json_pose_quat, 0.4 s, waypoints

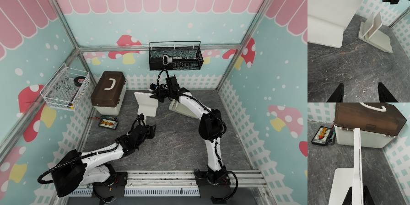R 475 59 219, 26 83 -49, 95 -15 25, 12. L 272 59 145, 76 -47 -44, -25 -85 47, 49. Camera -125 45 883, 63 0 -78, 0 -100 0
{"right": {"position": [0.475, 0.059, 0.219], "rotation": [0.236, -0.613, -0.606, -0.449], "gripper": 0.012}, "left": {"position": [0.272, 0.059, 0.145], "rotation": [0.277, 0.849, 0.002, 0.449], "gripper": 0.049}}

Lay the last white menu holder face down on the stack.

{"right": {"position": [0.472, 0.058, 0.222], "rotation": [0.238, -0.612, -0.605, -0.451], "gripper": 0.000}, "left": {"position": [0.272, 0.060, 0.145], "rotation": [0.279, 0.849, 0.005, 0.448], "gripper": 0.050}}
